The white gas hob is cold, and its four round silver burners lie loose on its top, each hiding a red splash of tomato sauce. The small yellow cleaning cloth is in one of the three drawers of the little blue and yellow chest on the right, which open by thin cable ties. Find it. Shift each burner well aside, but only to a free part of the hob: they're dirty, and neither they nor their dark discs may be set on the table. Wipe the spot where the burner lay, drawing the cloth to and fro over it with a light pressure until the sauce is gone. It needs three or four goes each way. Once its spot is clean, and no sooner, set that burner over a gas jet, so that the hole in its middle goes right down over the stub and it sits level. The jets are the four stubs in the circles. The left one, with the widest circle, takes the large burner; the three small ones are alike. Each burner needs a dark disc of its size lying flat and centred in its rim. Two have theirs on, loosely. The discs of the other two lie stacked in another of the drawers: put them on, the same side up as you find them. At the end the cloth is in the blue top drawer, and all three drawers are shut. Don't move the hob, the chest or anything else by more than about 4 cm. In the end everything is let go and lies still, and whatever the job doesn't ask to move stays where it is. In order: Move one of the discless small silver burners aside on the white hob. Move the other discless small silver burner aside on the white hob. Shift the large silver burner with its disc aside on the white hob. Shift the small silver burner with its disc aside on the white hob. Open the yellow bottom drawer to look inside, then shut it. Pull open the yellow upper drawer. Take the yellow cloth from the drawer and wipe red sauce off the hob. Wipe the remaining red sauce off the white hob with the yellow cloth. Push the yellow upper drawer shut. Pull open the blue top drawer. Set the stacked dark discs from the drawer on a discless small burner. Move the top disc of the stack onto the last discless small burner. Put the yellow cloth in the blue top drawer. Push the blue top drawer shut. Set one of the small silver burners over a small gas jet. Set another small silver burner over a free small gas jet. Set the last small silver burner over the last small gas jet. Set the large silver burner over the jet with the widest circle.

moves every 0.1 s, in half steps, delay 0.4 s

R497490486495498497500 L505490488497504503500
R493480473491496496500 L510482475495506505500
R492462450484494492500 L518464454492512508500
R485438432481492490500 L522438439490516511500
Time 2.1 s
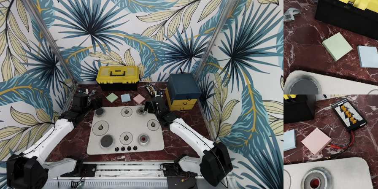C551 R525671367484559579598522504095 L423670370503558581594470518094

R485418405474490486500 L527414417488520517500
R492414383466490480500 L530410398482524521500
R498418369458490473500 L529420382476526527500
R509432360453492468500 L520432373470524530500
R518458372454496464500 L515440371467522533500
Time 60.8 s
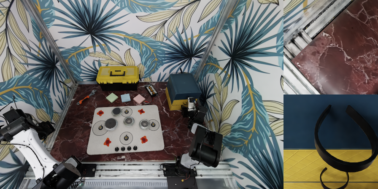C551 R587691377490542590599501510054 L371666311471592525567501574076

R504492516
R504492516
R503494514
R502498508
R501498504
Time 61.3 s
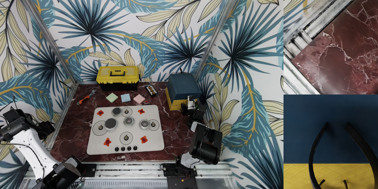C551 R587691380491541591600500510054 L371666311471592525567501574076

hold
hold
hold
hold
hold
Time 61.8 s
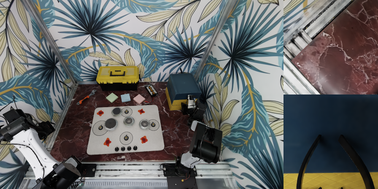C551 R587690381492541591600500509054 L371666311471592525567501574076

hold
R500502500500500500494
R500502500500500500494
R500500500500500500488
R500500500500500500488
R500500500500500500488
R500500500500500500488
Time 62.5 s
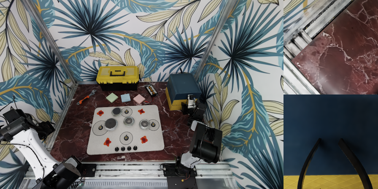C551 R587690381492541591600500509051 L371666311471592525567501574076

R500500500500500500488
R500500500500500500488
R502500500500500500488
R502500500500500500494
R502500500500500500494
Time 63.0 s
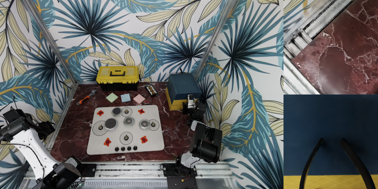C551 R587690382492541591600500509030 L371666311471592525567501574076

R502500500500500500494
R502500500500500500504
hold
hold
R501500485
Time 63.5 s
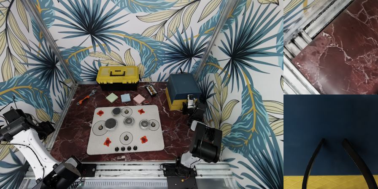C551 R587690381491541591600500509029 L371666311471592525567501574076

R502500473
R502502442494498499500
R505502410485498498500
R505504387477498497500
R504506382475498498500
R502506382473498498500
R502506382473498498500
R500508383473496498500
R497512381470496497500
R494510407479496497500
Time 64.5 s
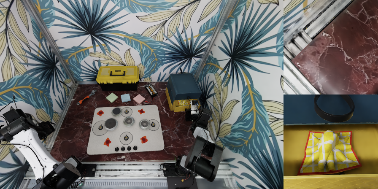C551 R589690365492550586600500509029 L371666311471592525567501574076

R490506434487494497500
R489504455491492498500
R489504464495492497500
R489504472495492497500
R487504481498492499500
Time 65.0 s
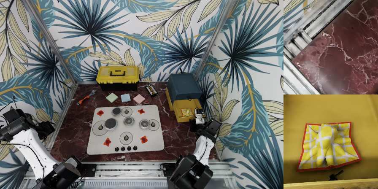C551 R591690346494562578600501506029 L371666311471592525567501574076

R486504487498492499500
R487504491498492499500
R485504491498492499500
R485504491498492499500
R485504491498492499500
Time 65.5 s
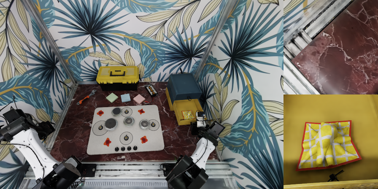C551 R592690341495563577600501506029 L371666311471592525567501574076

R488504495500492498500
R491504496500494498500
R491502498500494498500
R491502498
R492502500
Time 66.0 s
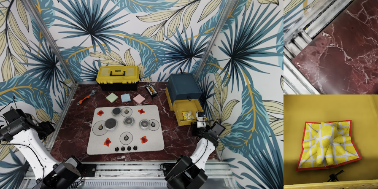C551 R592690340495564577600501506029 L371666311471592525567501574076

R494502499
R494502501
R494502501
R494502501
R494502501
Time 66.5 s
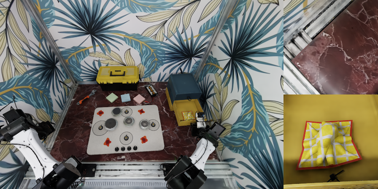C551 R592690340494564577600500507029 L371666311471592525567501574076

R494502501
R496502501
R496502501
R496502501
R496502501
R496502501
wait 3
